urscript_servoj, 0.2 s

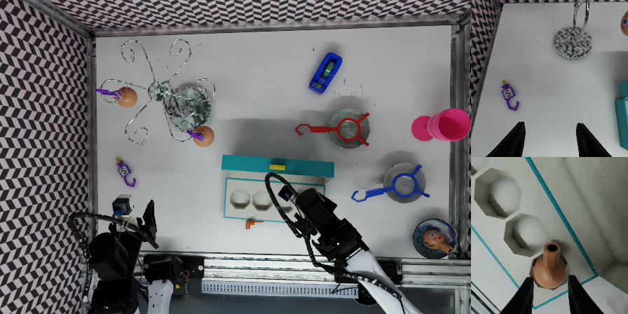R joints 39 81 59 -51 -4 -16, 223 -105 104, 16 24 -96, 82 -57 0, 34. L joints 10 43 52 -53 7 7, 234 327 221, 71 0 -71, 0 -100 0, 48. Camera 377 -4 1071, -2 10 -99, -1 -100 -10
servoj([0.6760, 1.4094, 1.0287, -0.8873, -0.0778, -0.2832]) # right
rq_move(162) # right
servoj([0.1761, 0.7534, 0.9085, -0.9284, 0.1201, 0.1250]) # left
rq_move(125) # left

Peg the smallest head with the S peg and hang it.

servoj([0.6807, 1.4105, 1.0331, -0.8871, -0.0783, -0.2764]) # right
rq_move(122) # left
